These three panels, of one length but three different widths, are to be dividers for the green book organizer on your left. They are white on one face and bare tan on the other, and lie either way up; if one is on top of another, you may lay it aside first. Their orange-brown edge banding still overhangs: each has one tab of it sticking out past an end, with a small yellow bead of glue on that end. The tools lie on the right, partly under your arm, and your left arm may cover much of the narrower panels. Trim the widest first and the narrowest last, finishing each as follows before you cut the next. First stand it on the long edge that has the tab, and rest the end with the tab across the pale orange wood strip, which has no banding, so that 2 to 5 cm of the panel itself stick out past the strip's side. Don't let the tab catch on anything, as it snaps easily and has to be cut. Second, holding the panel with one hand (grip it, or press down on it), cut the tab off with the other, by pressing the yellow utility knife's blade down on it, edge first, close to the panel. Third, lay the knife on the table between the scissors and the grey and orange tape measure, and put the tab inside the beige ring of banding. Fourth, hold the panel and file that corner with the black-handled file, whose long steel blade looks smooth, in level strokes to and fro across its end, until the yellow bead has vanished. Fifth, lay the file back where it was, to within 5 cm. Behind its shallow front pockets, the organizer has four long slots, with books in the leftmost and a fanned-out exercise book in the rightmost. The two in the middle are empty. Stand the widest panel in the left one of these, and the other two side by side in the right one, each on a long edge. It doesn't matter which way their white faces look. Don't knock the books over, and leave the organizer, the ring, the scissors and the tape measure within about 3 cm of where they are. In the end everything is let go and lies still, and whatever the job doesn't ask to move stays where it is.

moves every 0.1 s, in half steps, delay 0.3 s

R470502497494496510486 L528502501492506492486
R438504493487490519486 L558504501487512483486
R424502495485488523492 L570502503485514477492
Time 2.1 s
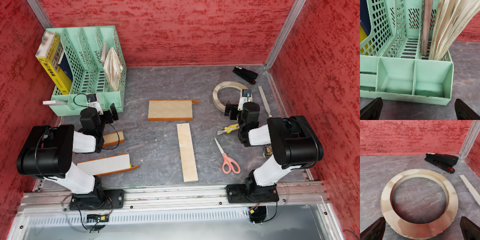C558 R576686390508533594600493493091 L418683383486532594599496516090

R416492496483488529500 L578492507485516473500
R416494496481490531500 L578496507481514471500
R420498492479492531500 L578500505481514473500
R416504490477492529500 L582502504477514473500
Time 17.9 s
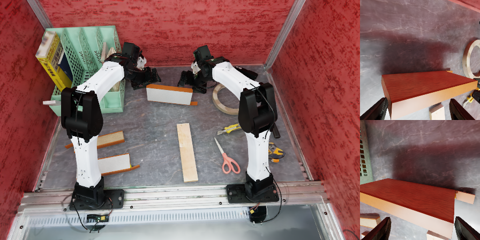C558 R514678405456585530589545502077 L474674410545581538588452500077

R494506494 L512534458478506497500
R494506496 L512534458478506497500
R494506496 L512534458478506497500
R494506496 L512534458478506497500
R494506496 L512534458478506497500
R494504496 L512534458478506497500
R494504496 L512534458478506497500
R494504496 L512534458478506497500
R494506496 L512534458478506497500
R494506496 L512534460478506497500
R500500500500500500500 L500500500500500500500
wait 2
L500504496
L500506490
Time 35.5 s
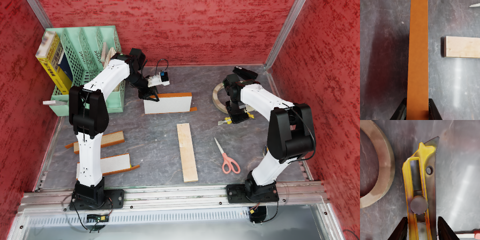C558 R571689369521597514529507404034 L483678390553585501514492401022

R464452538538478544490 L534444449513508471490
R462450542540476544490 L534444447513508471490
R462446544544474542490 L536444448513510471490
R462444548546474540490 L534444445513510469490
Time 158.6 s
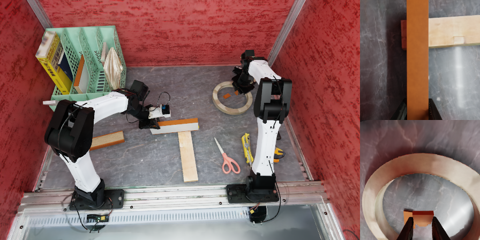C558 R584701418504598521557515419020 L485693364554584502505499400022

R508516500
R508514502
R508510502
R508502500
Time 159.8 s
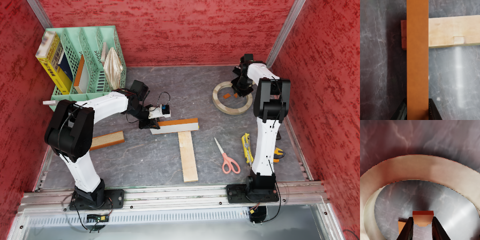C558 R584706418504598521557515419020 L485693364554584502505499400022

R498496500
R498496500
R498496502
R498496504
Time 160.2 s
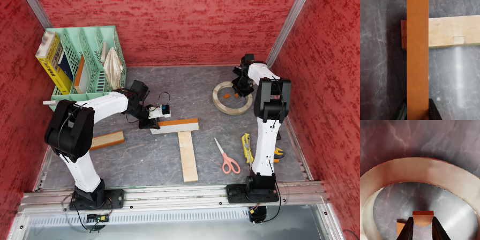C558 R585706418504598520557514419020 L485693364554584502505499400022

R498496504
R498494504
R498496504502500502518
R498496504502500502518
R500498502502500500511
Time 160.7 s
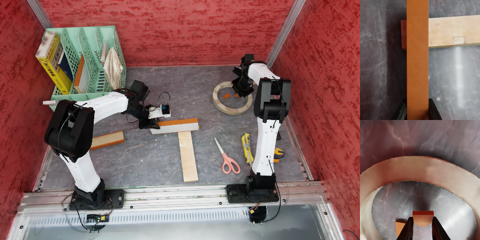C558 R585706418504598520557514419020 L485693364554584502505499400022

hold
hold
hold
R500452500
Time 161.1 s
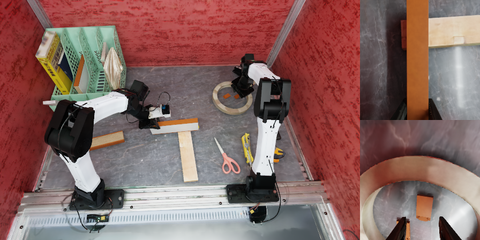C558 R585705418504598520557514419037 L485693364554584502505499400022

R502406498
R519406477506486496505
R538424452510472492505
R554456420509460488500
R561474425513452487500
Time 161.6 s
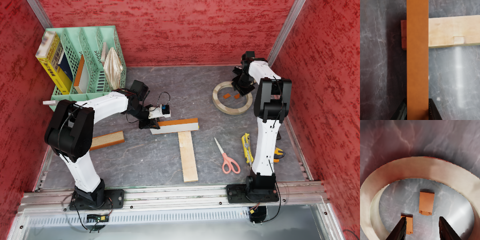C558 R585700419504598521558515420038 L485693364554584502505499400022

R542480458517460489500
R535482468519456487500
R538480466521452485500
R529480471519460487500
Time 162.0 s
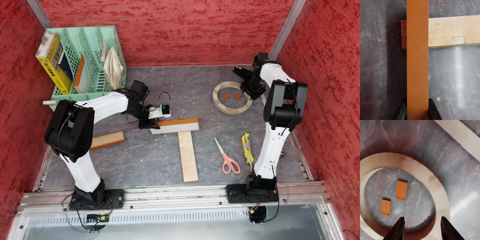C558 R594695406504597522570513429042 L485693364554584502505499400022

R538476466521458485500
R546476464523454481500
R533480467519462483500
R538480466519460481500
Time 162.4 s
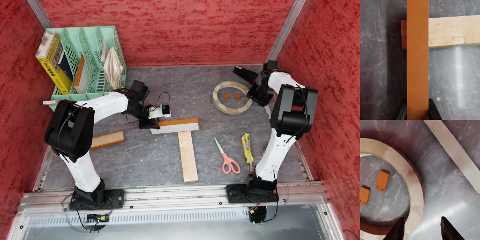C558 R600695399505596528582512444042 L485693364554584502505499400022

R540480466521454477500
R527484469517462483500
R536482464515460479500
R540480466517456477500
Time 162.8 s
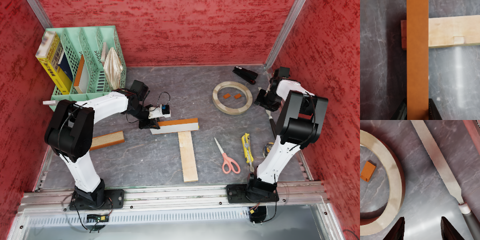C558 R607695391507594535591508460042 L485693364554584502505499400022

R527486469515464481500
R529484467515464479500
R525484475515464479500
R523486473513466481500
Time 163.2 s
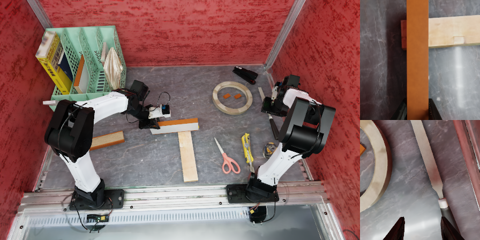C558 R613694383509591540597501476042 L485693364554584502505499400022

R519486479513472485500
R513492487513476487500
R507496488511478488500
R504498490510480490500
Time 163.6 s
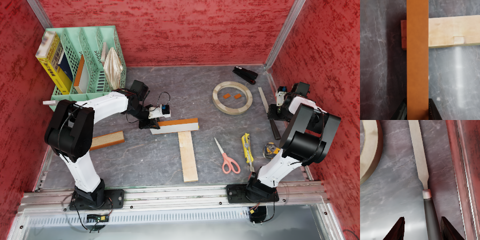C558 R619694377511589544599493489042 L485693364554584502505499400022

R506498492510484490500
R504496494510486492500
R504496494510486492500
R504496494510488492500
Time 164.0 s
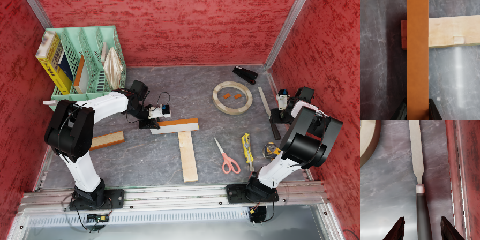C558 R621695374512588546599488498042 L485693364554584502505499400022

R502494496510488494500
R498492500508492496500
R496488504508494496500
R494488504508496498500
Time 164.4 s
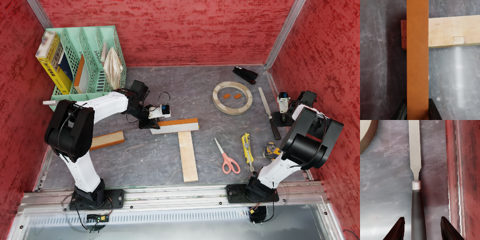C558 R623697372512587548599485502042 L485693364554584502505499400022

R492490504508496498500
R492490502506496500500
R494492502
R496494504
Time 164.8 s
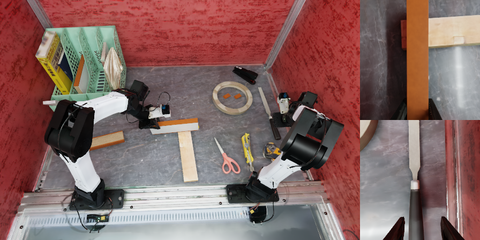C558 R623696372513586549599483504042 L485693364554584502505499400022

hold
hold
hold
hold
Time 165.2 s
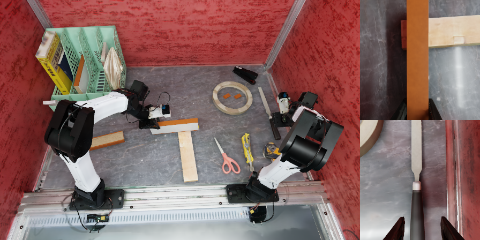C558 R622695373512585551598483505042 L485693364554584502505499400022

R500522498
R500540498
R500544498
R502546502
R504544504
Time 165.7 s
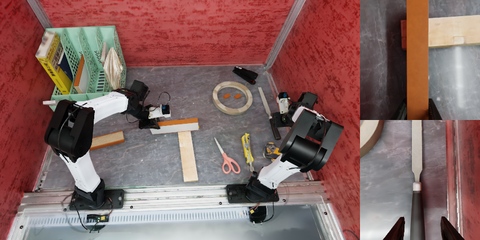C558 R622696372512585552598483505042 L485693364554584502505499400022

R502542504
R502540504
R502536504498498500500
R502528502
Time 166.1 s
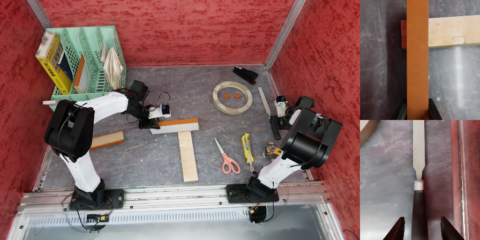C558 R622701372512585552598483505042 L485693364554584502505499400022

R500528500
R500530498
R500534498
R498534498
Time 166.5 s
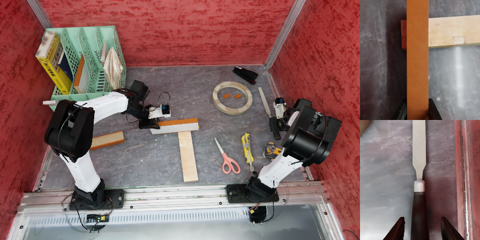C558 R622704372512584553598482505042 L485693364554584502505499400022

R498526498
R498520498
R500518496
R498518496
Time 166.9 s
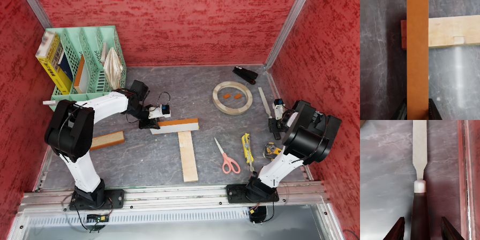C558 R622707373512584553598482506042 L485693364554584502505499400022

R498520496
R496518496
R498510496
R500506496
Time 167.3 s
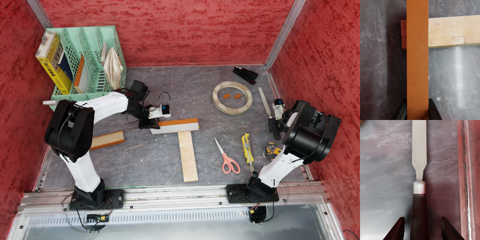C558 R622707373512584553598482506042 L485693364554584502505499400022

R498506496
R498506496
R498506496
R500506496
R498506496
R498506496
R498506496
R500506496
R500506496
R500506496498502502460
R498506496498502502460
R502502496498502500479
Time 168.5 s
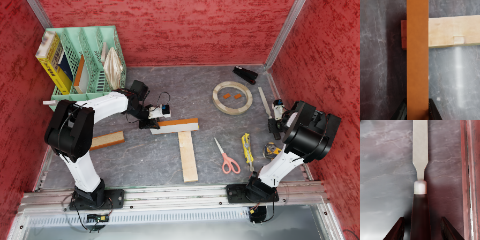C558 R622708373512584553598482506042 L485693364554584502505499400022

R502500494498502498479
R502500494498502498479
R498454490
R497408486
R495364486
R498332496
R476354501506500496490
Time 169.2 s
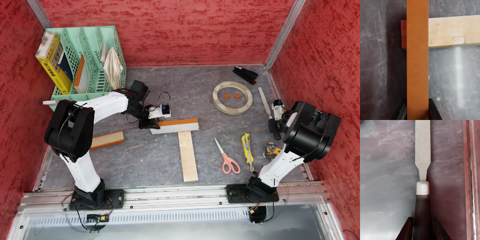C558 R621708372510585552599485507022 L485693364554584502505499400022

R448396492
R431440479502500502490
R421462475502502504490
R423466475504506504490
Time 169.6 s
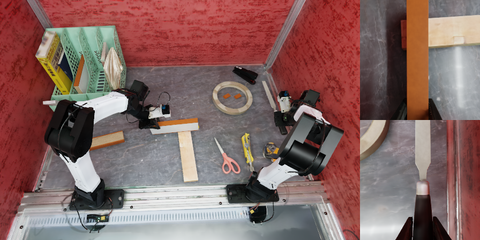C558 R620690370510586550599484506022 L485693364554584502505499400022

R421464479506508502490
R446460492510508498490
R450462494512510499490
R446464492514512499490
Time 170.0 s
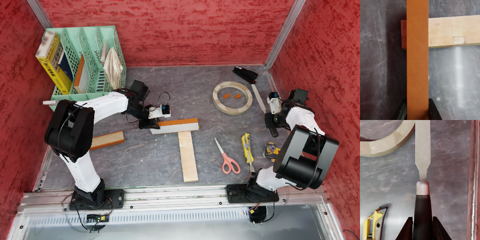C558 R606689365506589545599489510022 L485693364554584502505499400022

R429466485514510499490
R446464494514508501490
R450462494516512501490
R446466496516512501490
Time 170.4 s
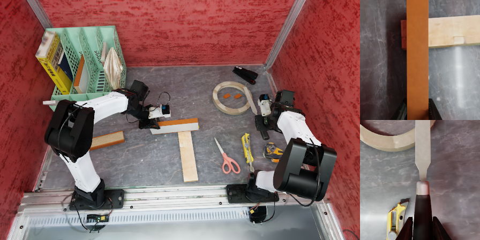C558 R595689361505590543599490510022 L485693364554584502505499400022

R428468489516512501490
R446466496518510503490
R452466496518514503490
R448466494520516503490
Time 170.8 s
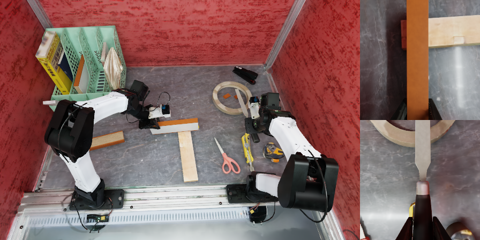C558 R583688358504590543599490511022 L485693364554584502505499400022

R430466491520514503490
R448466498520514505490
R458466490518518507490
R457468482518520507490
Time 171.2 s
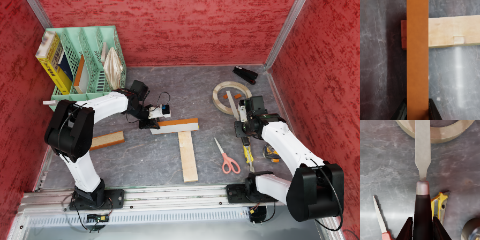C558 R572688354503590543599491512022 L485693364554584502505499400022

R445468472518516507490
R450470458514516507490
R464470446510520506490
R475472439508520504490
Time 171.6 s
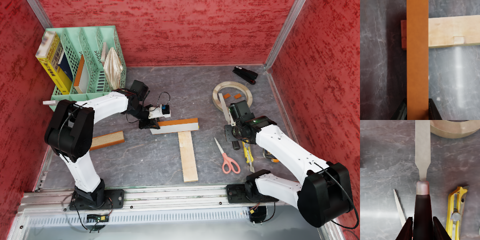C558 R562688349502590544599492511022 L485693364554584502505499400022

R488472457510520504490
R490474458512520505490
R486472453516520503490
R477470441518516503490
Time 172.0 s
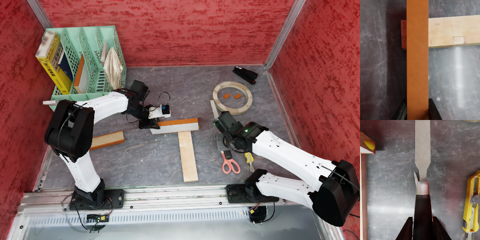C558 R553688338502591542599493513022 L485693364554584502505499400022

R486470461518518507490
R488472465522520509490
R481474467526520509490
R474476461526514509490
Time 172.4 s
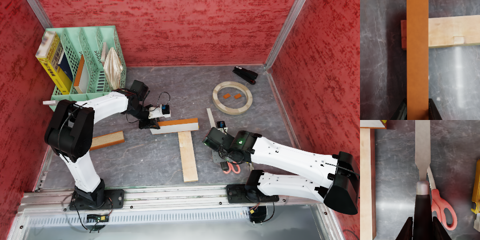C558 R548688327503591541599490514022 L485693364554584502505499400022

R475488479524518511490
R480492501521520513490
R479496513519518515490
R481490517517512515490
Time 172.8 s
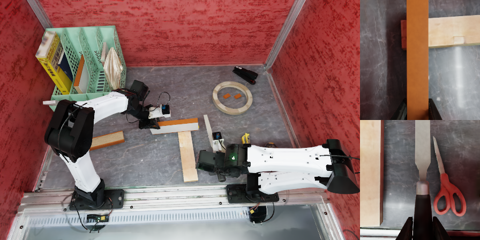C558 R544689317505589545598488514022 L485693364554584502505499400022

R481492515515508513490
R483492517515506513490
R483496517516504511490
R485496517516504511490
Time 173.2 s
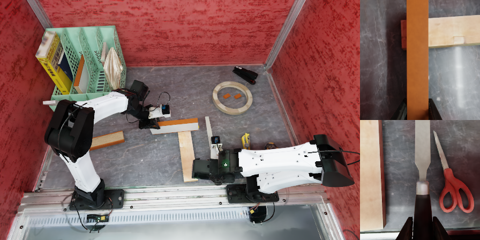C558 R542692315507588546599489507022 L485693364554584502505499400022

R483494517514502511490
R483494517514502511490
R483492515514502509490
R487488515514502509490
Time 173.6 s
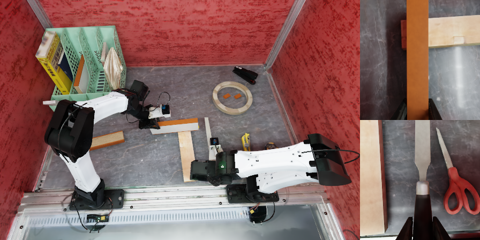C558 R541695316507588547599490505022 L485693364554584502505499400022

R489482516514502509490
R491478516514502509490
R493478516514502509490
R495478516514502509490
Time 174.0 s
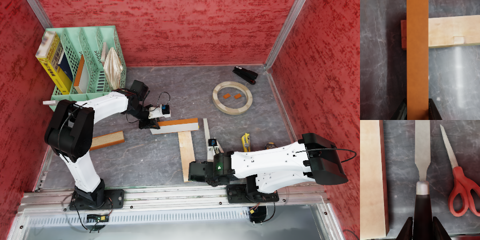C558 R540697316507588547599490505022 L485693364554584502505499400022

R495478516514502509490
R495480514512502507490
R495484512510502506490
R498490508506500502490
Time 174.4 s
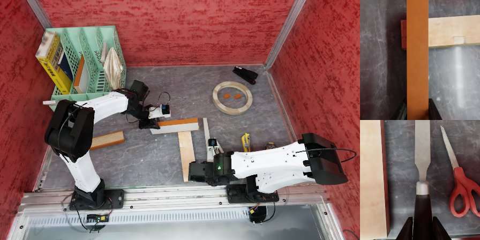C558 R539696316506587548599491505022 L485693364554584502505499400022

R498494504
R498496500
hold
hold
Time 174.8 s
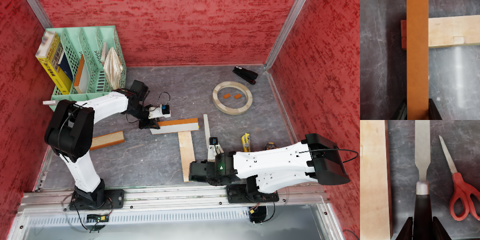C558 R539694317504585552600493504022 L485693364554584502505499400022

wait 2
R488506499
R478512499
R468516499498498502490
R458516498498496504490
R448508498500492510490
R442504495499488512490
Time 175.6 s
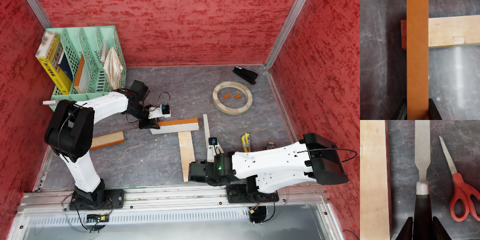C558 R539695318505585552600491504022 L485693364554584502505499400022

R454500506498486504490
R467500517498486494490
R471500529499486488490
R471500533499486486490
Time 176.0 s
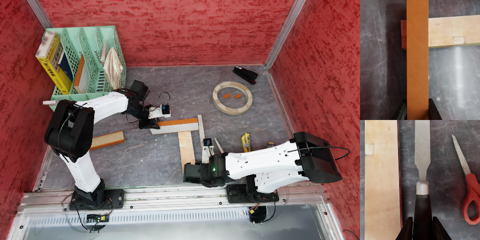C558 R534696317503585553600493506022 L485693364554584502505499400022

R472502539499486484490
R474502541499488482490
R497502526499496488490
R520502511500506494490
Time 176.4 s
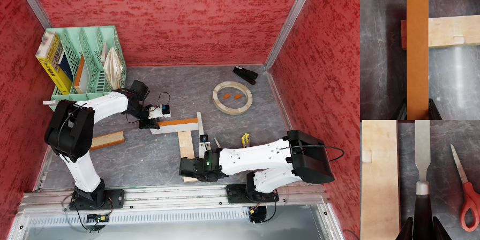C558 R533696322509584553599485507022 L485693364554584502505499400022

R527500483500506508490
R532498463499504518490
R532504451497504522490
R524510449497504522490
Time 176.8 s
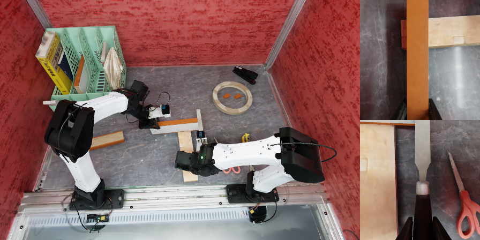C558 R533696326514584553598480506022 L485693364554584502505499400022

R507522466495506514490
R495530480494506506490
R474524491494502506490
R456520490494494508490
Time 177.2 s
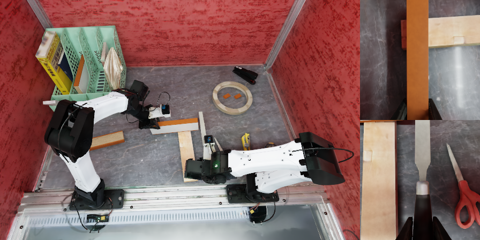C558 R536695319503584554599492507022 L485693364554584502505499400022

R458512500494490502490
R466506510494486494490
R475504523497488488490
R473504531497486486490
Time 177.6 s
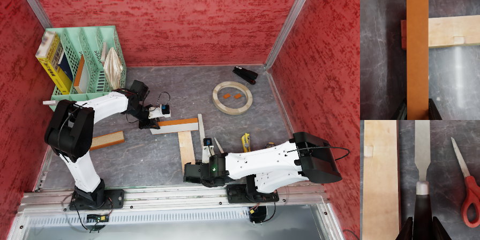C558 R534697318503584554600493507022 L485693364554584502505499400022

R472502535497488484490
R474502539497488482490
R497502526499498488490
R520502511498506496490
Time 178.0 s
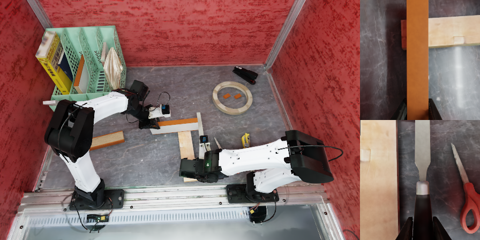C558 R533697322509584554599485507022 L485693364554584502505499400022

R527500483500506508490
R532500463499504518490
R530498451497504522490
R522496449495504522490
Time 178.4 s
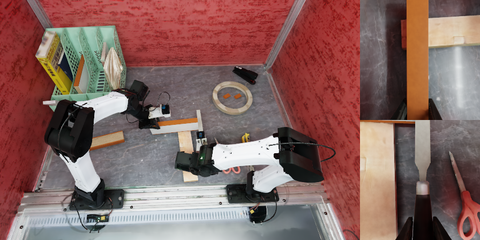C558 R533697326514584553598480506022 L485693364554584502505498400022

R505508466495506514490
R497522480494506506490
R479526487494500502490
R460522488494492506490
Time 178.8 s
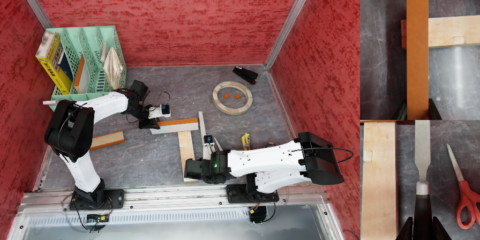C558 R535694319503584554599492507022 L485693364554584502505498400022

R462514498494490500490
R470508511494488496490
R475506523495488488490
R473504531495486486490
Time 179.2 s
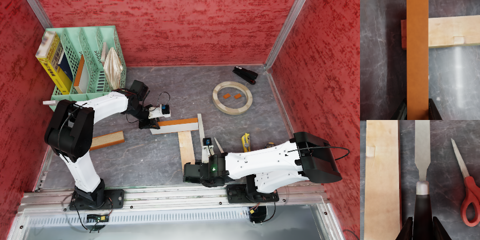C558 R534696318503584554599492507022 L485693364554584502505498400022

R470502535497488484490
R472502539497488484490
R485504511498498496490
R497504486498504510490
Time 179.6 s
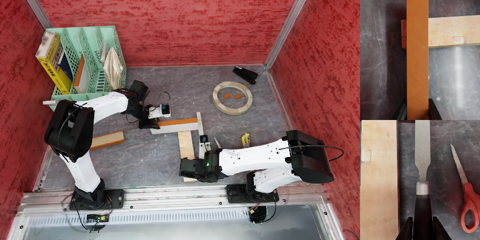C558 R533697322509584554599484507022 L485693364554584502505499400022

R500504464497504520490
R502506452497504526490
R512492462497502520490
R519476477495504512490
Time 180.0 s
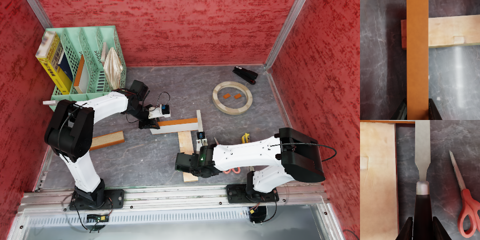C558 R532697324513584553598481506022 L485693364554584502505499400022

R530464491494506506490
R542458498494504500490
R551462520494504494490
R558470541494502490490
